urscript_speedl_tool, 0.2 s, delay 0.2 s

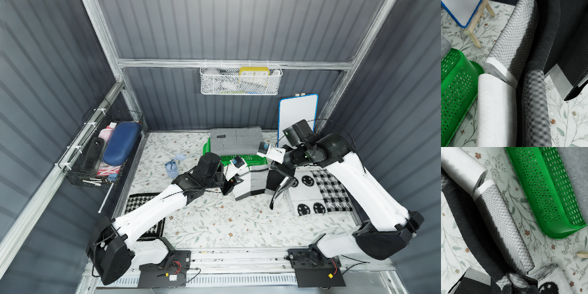R 208 566 394, -34 87 36, 37 -23 90, 9. L 82 627 373, 80 49 34, 39 0 -92, 11. Camera 864, 1 76 65, 100 -1 0

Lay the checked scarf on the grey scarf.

speedl(in_tool([0.003, 0.001, -0.007, 0.13, 0.32, -0.26]), a=5) # right
rq_move(255) # right
speedl(in_tool([0.030, -0.022, -0.037, -0.07, -0.25, 0.05]), a=5) # left
rq_move(255) # left
